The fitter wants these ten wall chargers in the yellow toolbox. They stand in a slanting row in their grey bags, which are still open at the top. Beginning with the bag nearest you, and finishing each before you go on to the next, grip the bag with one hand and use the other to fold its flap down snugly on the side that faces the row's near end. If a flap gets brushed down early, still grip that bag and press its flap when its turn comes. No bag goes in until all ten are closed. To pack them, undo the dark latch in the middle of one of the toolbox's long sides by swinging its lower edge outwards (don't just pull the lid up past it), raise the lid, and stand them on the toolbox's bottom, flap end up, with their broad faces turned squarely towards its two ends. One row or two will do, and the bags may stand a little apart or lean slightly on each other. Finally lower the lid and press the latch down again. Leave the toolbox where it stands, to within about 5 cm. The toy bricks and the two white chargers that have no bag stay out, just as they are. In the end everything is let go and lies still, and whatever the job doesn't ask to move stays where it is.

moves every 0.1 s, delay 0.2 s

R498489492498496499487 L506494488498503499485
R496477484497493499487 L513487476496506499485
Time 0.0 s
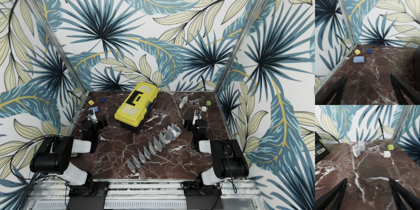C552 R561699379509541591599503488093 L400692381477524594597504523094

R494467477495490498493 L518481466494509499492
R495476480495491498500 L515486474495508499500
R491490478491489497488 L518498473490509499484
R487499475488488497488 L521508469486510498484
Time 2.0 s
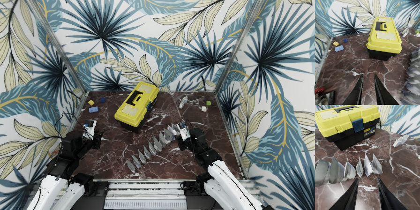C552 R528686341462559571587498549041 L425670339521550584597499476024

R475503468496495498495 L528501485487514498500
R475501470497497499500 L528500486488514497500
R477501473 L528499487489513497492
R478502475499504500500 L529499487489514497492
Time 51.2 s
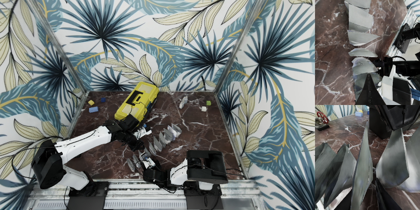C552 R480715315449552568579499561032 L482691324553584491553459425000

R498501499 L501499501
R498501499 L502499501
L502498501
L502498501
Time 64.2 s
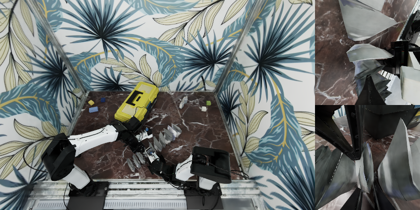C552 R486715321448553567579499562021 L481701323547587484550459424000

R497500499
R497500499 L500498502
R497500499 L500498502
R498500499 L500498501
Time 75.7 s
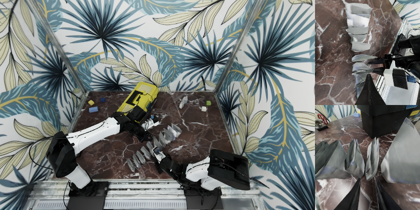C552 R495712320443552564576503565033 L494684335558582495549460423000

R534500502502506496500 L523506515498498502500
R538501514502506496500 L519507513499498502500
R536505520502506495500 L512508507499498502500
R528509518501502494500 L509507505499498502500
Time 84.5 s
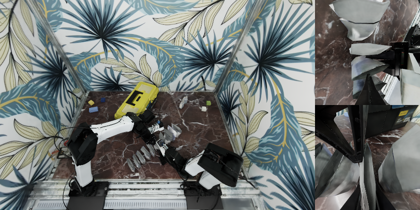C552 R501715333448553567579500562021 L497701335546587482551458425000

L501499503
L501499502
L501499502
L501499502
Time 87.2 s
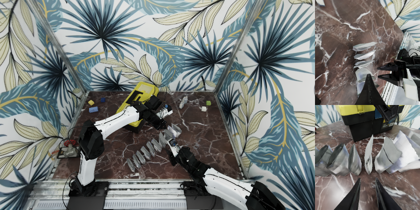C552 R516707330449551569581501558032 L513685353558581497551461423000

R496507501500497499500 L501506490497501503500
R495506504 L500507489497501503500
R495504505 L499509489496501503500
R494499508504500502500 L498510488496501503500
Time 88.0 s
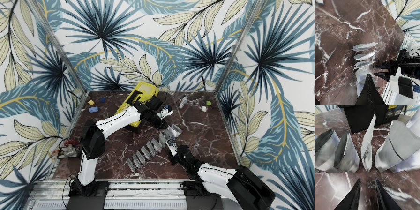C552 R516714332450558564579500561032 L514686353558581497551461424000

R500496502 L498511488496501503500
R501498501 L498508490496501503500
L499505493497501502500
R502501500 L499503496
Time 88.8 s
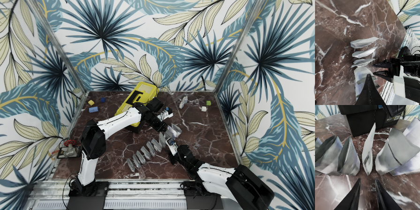C552 R515712333448555566579500562032 L513689350555583494552460424000

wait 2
R496503505501500500500 L500501499
R492505510 L500502498
R489505513502500502500 L500503498499500500500
R489500513503500503500 L500503499
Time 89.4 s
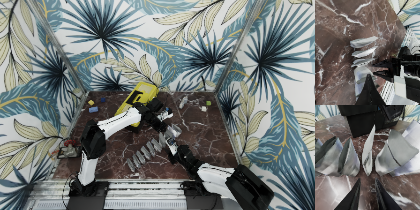C552 R514714333449555566579500562032 L513689350555583493552460424000

R486488517507500506500 L500501499
R485484517507500506500 L500502499500501500500
R486488516505500504500 L500503499
R487490514504500503500 L500502499
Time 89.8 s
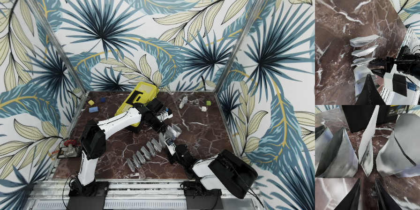C552 R513718335449557565579500562032 L512690349554584492552459425000

R488494513503500502500 L499503499
R490497511 L499503499
R492496508 L500502499
R494495506
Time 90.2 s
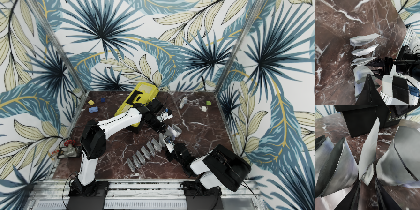C552 R511716338448554566579500562032 L512691349554584492552459425000

R495495505
R496496505
R496496505 L501498501
R497498504 L501497501
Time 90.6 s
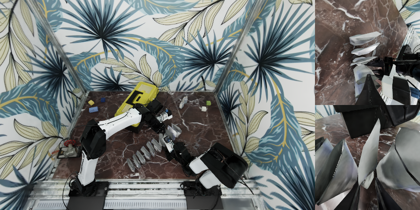C552 R510716339448553567579500562032 L512691349554584492552459425000

R499499502 L500497501
L500497500
L500497500
L500498500
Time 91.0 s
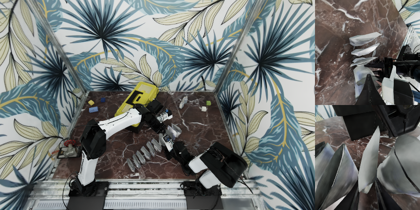C552 R509715340447552567579500562032 L512692349554584492552459425000

L500497500
L500497500
L500497500
R500501500499500500475 L499500499499500501500
R500501500499500500475 L497503498
R500501500499500500488 L497504498499501502500
R500501499500500500488 L497504498
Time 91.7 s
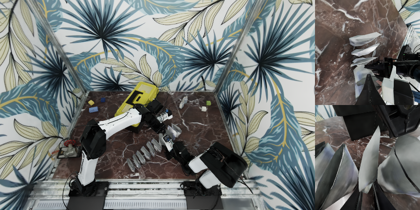C552 R509715340447552567579500562021 L512692349554584492551459425000

R500501499500500500488 L497503498
L498503498
L497503498
L497503498
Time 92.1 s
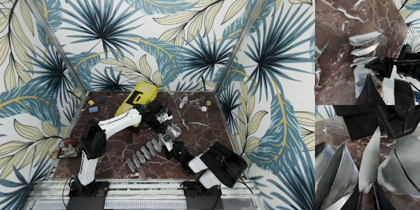C552 R509715340447552567579500562021 L512692349554584492551460424000

L497503498
L498503499
L498503499
L499502500
hold
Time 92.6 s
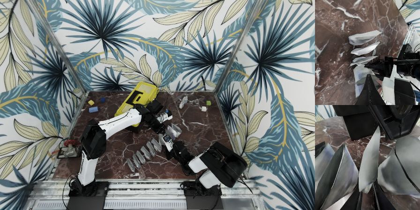C552 R509715340447552567579500562021 L512692348553584491551460424000

hold
hold
hold
hold
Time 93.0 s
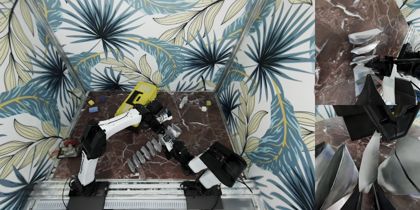C552 R509715340447552567579500562021 L511692348553584490551459424000

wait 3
L497505500499500501500
L492510498498501502500
L487511493497501503500
L483512488497502503500
L481510483496502504500
L479504482497502503500
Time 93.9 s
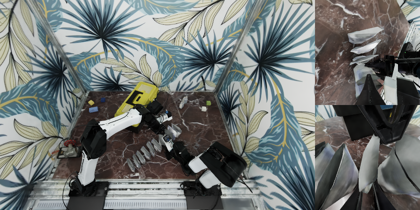C552 R509715340447552567579500562021 L511694347552585489551460424000

L476507480495501505500
L476512480494501506500
L479516483493501506500
L485514489495501505500
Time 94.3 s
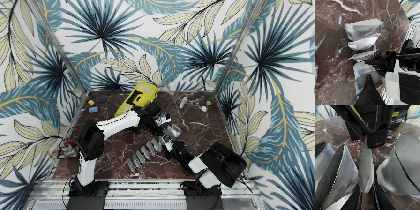C552 R509715340447552567578500562021 L508695345551585488549460423000

L492508496497501503500
L495506498
L495507499
L497506500
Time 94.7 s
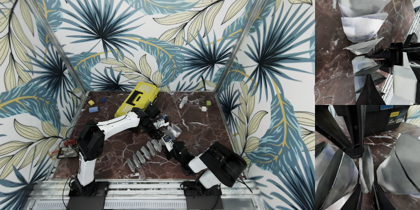C552 R509715340447552567578500562021 L504699342547587484550459423000

R499500498 L497505501
R496500496 L498505501
R497500497 L498504501
R497500497 L498503501
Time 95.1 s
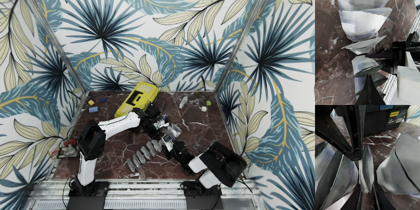C552 R509715340448552567579500561021 L504700341546587483550459424000

R498500498 L498502502
R497500498 L498501502
R497500497 L498501501
R497500497 L498501501
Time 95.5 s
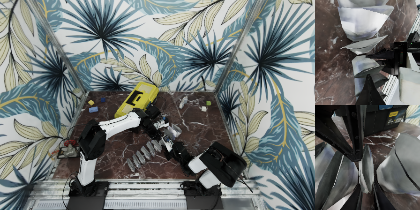C552 R509715340448552568579500561021 L504701342546587483550459424000

R498500498
R498500499
R498500498
R499500499
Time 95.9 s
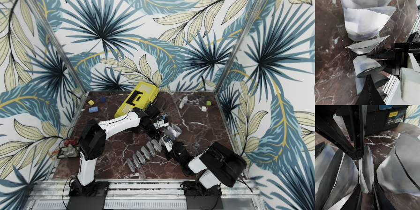C552 R509715339449552568580499560021 L504701342546587483550459424000

R499500499
hold
hold
hold
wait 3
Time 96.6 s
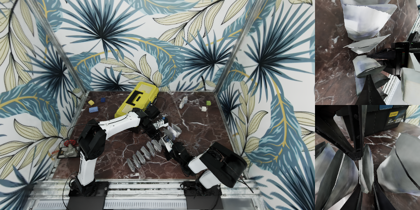C552 R509715339448552568580499561021 L504701342546587483550459424000

R499500500499500500514 L500497498
R500500500499500500513 L499494495501499499500
R500500501500500500510 L499480495502498497500
R500496504 L500465496505497495500
R505493500503502501500 L506450503508495492500
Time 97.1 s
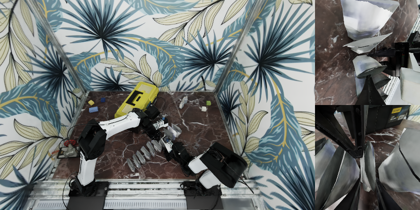C552 R509717338448555565578501562032 L503703341545588482551458425000

R511491494503502501500 L510444507509494490500
R517489487501502500500 L519454517506495493500
R521493481 L529463526504496495500
R519500482497501496500 L528473524503497497500
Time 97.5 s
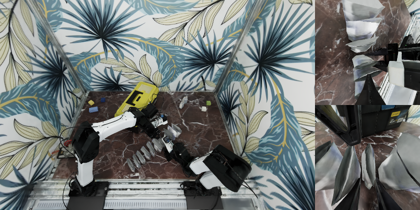C552 R510712337446550567578501562032 L504691343551585488551459424000

R521509479494501493500 L525492519500497500500
R523514477491501491500 L523501515499497501500
R530515488492501492500 L524501516500497500500
R534518499493502492500 L522499513501497499500
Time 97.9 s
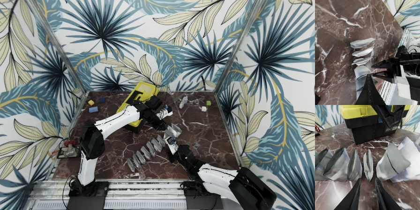C552 R513706332444547568578501563032 L514685352556583493550459423000

R532523504493501491500 L516498508501497500500
R521522502494497493500 L513498506
R511515503497495496500 L511499504
R506511505499495498500 L509501503
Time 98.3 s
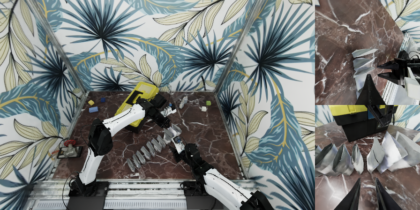C552 R523707335450552570582500558032 L519686356558582494550459424000

R502504505501496500500 L506500501
R497498506504496501500 L504500499
R494497507505497502500 L503500498
R493498509506499501500 L502500497
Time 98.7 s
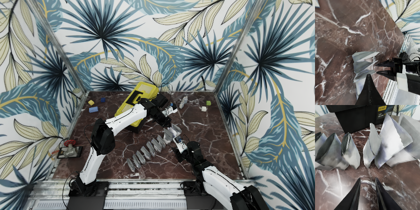C552 R525712335450557565580502560032 L520687357557582494551459424000

R494500510505500501500 L502502497500499502500
R495498510506500502500 L502502496
R496496510506501502500 L502500497
R497495508506501502500 L502500497
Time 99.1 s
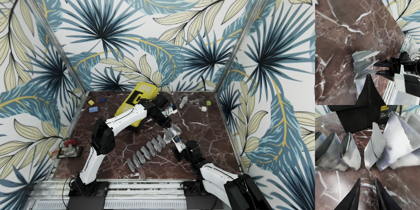C552 R524714336448557564579502562032 L520688357557582493551459425000

R498495506505501501500 L502500497
R500496504504501501500 L503498498
R501498502 L503498498
R502500501 L503497499
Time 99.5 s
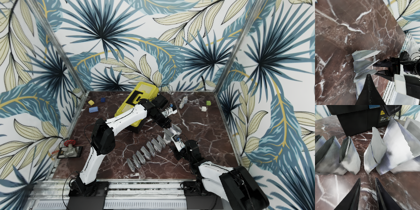C552 R523713338447554566578501562032 L520689357556582493551459425000

R502501501 L502497500
R502502500 L500497501
L500497502
L500497501
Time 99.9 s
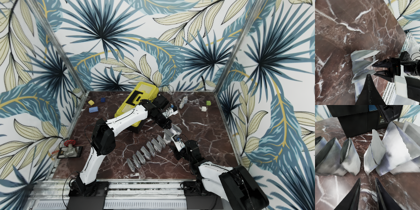C552 R523712339447553567579500562032 L521689356555583494552459425000

L500497501
L500497500
L500497500
L500497500
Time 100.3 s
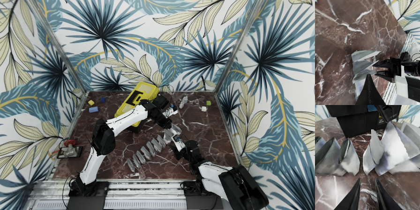C552 R523712339448552568579500561032 L521689356556583494552460425000

L500497500
L500497500
R495503505 L499499499500501500500
R491505510 L498500499
R488503514 L498501499
R488494518503501502500 L498502498499501501500
R488483522507502504500 L498502498
R489484520506502504500 L498501498
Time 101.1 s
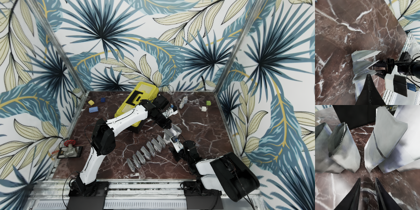C552 R521718339449558563578501562032 L520690356555583494553460425000

R491491516504501503500 L497502498
R492493515503501502500 L497502498499502501500
R491493515503501502500 L497503497
R491492514503501502500 L497502498
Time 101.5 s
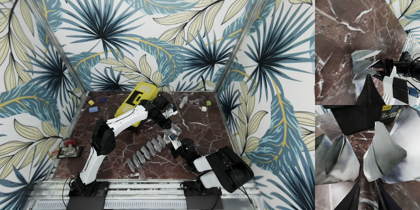C552 R519717342449556565579501562033 L520690356555583494553460425000

R493492511503501502500 L497502498
R496493509503501502500 L497502498
R497493507502501502500 L497501498
R498494507 L497501498
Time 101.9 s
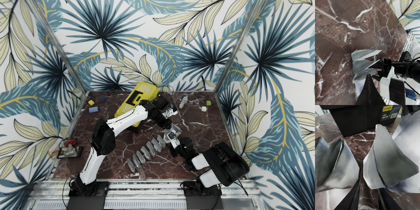C552 R517717344448555566579500562033 L520691356555583494553460425000

R498494506 L498501498
R498494506 L498501498
R498495506 L498500498
R499496504
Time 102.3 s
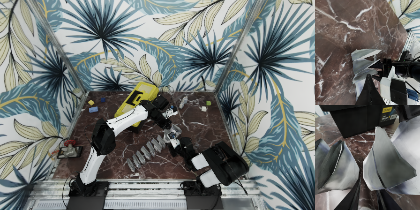C552 R517716345448554566579500562033 L520691355554584493552460424000

R500498502
hold
hold
R501500500500500500475 L500501499
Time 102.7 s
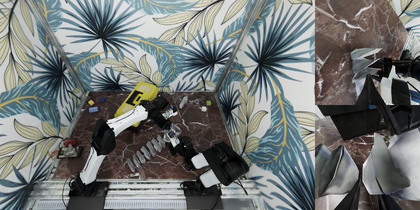C552 R517715346448553567579501561033 L520691355554584492551460424000

R501500500500500500475 L498504498499501501500
R501500500500500500488 L498505499
R500500500500500500488 L499502500
R500500500500500500488 L500502500
